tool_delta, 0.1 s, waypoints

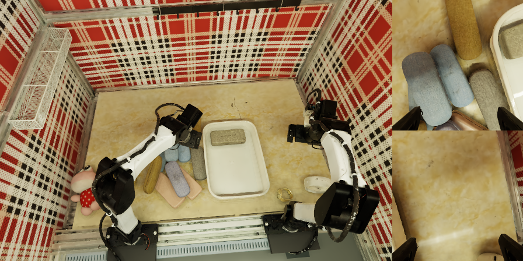R 406 809 441, 6 92 39, 99 0 -15, 92. L -64 826 450, 2 92 39, 96 9 -26, 87. Camera 977, -2 86 51, 100 2 0

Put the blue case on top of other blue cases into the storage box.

R500500500500500500500 L477466501505494470505
